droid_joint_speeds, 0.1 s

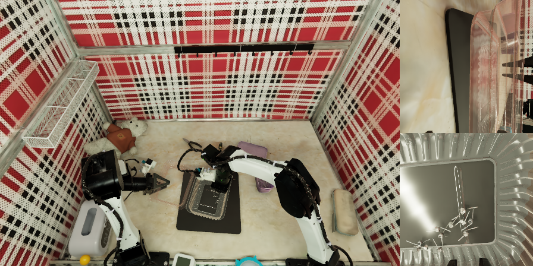R joints 48 126 98 -59 -2 -24, 285 23 48, 1 7 -100, 95 -31 -1, 18. L joints 23 116 54 -47 65 31, 295 261 49, 21 -90 -39, -9 -41 91, 47. Camera -148 64 899, 66 5 -75, 5 -100 -3

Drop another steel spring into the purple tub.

[0.03, 0.07, -0.05, 0.07, 0.02, 0.13, 0.81, 0.00, 0.00, 0.00, 0.00, 0.00, 0.00, 0.49]
